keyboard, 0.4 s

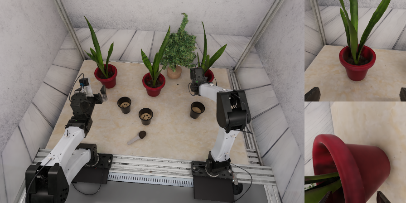R 315 770 644, 42 62 67, -18 78 -60, 54. L -291 658 513, 0 17 98, 100 -4 1, 95. Camera 881, 1 84 55, 100 -1 0

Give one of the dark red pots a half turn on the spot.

-
